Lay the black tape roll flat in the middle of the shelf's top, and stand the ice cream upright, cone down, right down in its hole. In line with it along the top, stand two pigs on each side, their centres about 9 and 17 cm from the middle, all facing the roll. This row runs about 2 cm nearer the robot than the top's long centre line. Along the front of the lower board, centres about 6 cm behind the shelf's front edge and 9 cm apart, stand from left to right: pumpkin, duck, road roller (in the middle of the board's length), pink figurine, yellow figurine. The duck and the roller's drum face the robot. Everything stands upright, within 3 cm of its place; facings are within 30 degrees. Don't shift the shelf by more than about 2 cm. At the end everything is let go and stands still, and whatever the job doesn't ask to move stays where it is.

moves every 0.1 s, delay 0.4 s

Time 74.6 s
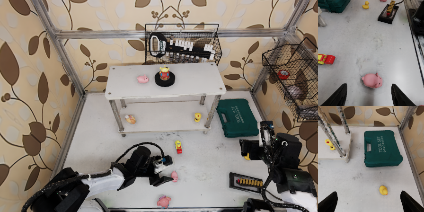C550 R593668344500557582600500500093 L510704325583554514516500401065

hold
hold
hold
L509503506503500497500
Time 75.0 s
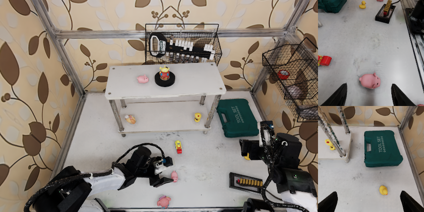C550 R593668344500557582600500500093 L510704324583554511514500401065

L519506511506500493500
L521520509505500495500
L519527507503500496500
L513526504501499499500
L509524504500498500500
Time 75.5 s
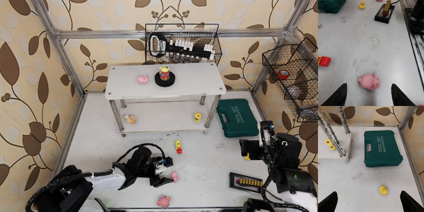C550 R593668344500557582600500500093 L512707324584554510512500401065

L506509505501497499495
L503499507502496498495
L500499506501496500494
L499499506500496500494
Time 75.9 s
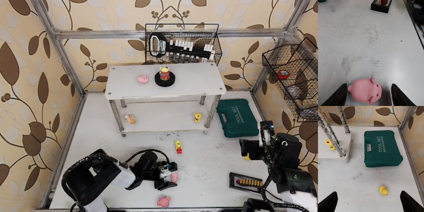C550 R593668344500557582600500500093 L516719323583556506509498400065

L499499505500497500494
L500499505500497500494
L500499505500497500494
L500499505500497500494
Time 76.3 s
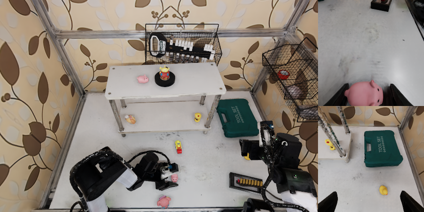C550 R593668344500557582600500500093 L516719323584555507509499400057

L500499505500497500494
L500499504500498500494
L500499503501498500494
L500499502501499500494
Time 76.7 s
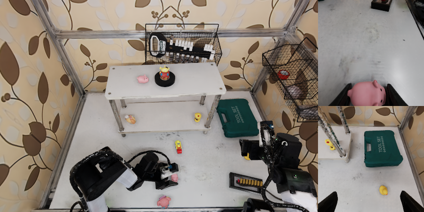C550 R593668344500557582600500500093 L516719323583555507510499400049

L500499501501500500494
L500499501500500500494
L500499500500500500494
L501499500500500499495
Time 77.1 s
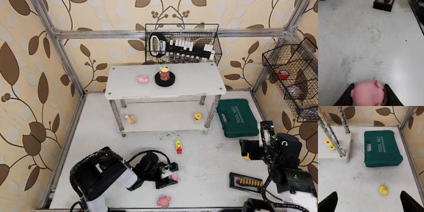C550 R593668344500557582600500500093 L516719324583555509511499401042

L500499500500500499495
L501484500504500496507
L501470500507501492500
L501455500510501489500
